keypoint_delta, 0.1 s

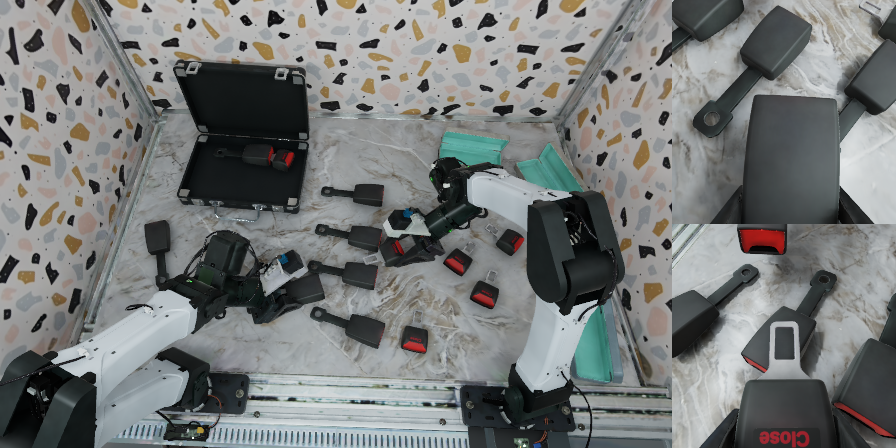R 127 754 373, -72 64 -27, -30 7 95, 51. L -84 763 282, 71 68 20, 37 -12 -92, 48. Camera 823, 0 86 51, 100 0 0

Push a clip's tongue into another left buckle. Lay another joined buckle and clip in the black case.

R486484492488507546511497468 L520485516488496562520481482
